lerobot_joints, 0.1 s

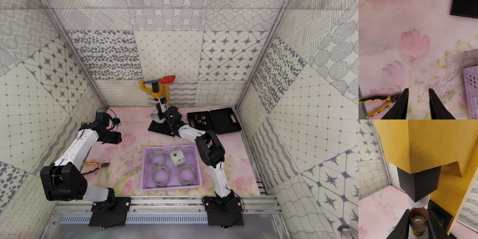R joints 35 124 90 33 -1 -1, 530 69 242, 81 58 -3, 58 -81 1, 27. L joints 3 83 70 -58 3 11, 318 316 154, 32 -6 -95, -14 -99 1, 32. Camera -118 -60 895, 63 -1 -78, 0 -100 1
{"right_j1.pos": 35.4, "right_j2.pos": 124.1, "right_j3.pos": 90.3, "right_j4.pos": 32.8, "right_j5.pos": -0.6, "right_j6.pos": -1.2, "right_grip.pos": 29, "left_j1.pos": 3.2, "left_j2.pos": 83.1, "left_j3.pos": 69.9, "left_j4.pos": -57.9, "left_j5.pos": 2.9, "left_j6.pos": 11.1, "left_grip.pos": 35}

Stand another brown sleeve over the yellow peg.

{"right_j1.pos": 35.6, "right_j2.pos": 125.1, "right_j3.pos": 90.1, "right_j4.pos": 32.8, "right_j5.pos": 0.1, "right_j6.pos": -1.4, "right_grip.pos": 0, "left_j1.pos": 3.2, "left_j2.pos": 83.1, "left_j3.pos": 69.9, "left_j4.pos": -57.9, "left_j5.pos": 2.9, "left_j6.pos": 11.1, "left_grip.pos": 35}
